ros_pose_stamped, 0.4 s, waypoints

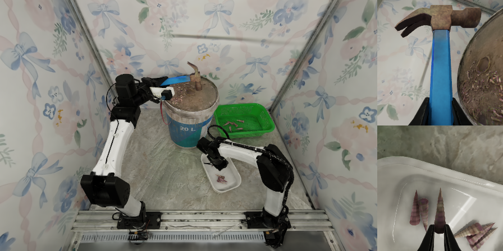R 271 -101 55, 17 -26 -95, -81 -59 2, 12. L 449 171 479, 72 -69 -1, -20 -19 -96, 25. Camera -119 78 884, 63 -1 -78, 0 -100 1
right_pose: {position: {x: 0.2712, y: -0.1007, z: 0.0546}, orientation: {x: 0.880, y: -0.447, z: 0.136, w: 0.079}}
right_gripper: {position: 0.0119}
left_pose: {position: {x: 0.4486, y: 0.1706, z: 0.4792}, orientation: {x: -0.369, y: 0.609, z: -0.678, w: 0.184}}
left_gripper: {position: 0.0246}

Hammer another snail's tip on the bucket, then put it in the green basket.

right_pose: {position: {x: 0.2703, y: -0.0994, z: 0.0596}, orientation: {x: 0.881, y: -0.448, z: 0.133, w: 0.075}}
right_gripper: {position: 0.0000}
left_pose: {position: {x: 0.4487, y: 0.1706, z: 0.4792}, orientation: {x: -0.369, y: 0.609, z: -0.678, w: 0.184}}
left_gripper: {position: 0.0000}
